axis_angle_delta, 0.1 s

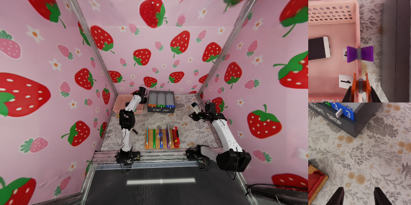R 290 -275 204, 56 32 -76, 50 -87 0, 45. L 513 200 136, 44 2 -90, -5 -100 -5, 22. Camera -119 87 893, 63 -2 -77, -3 -100 0

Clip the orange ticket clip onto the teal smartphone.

right rotation: 0.82 -0.11 0.56 0.1; gripper: 4.6
left position: -0.3 -0.1 2.2; rotation: -0.22 -0.95 -0.21 2.5; gripper: 1.5
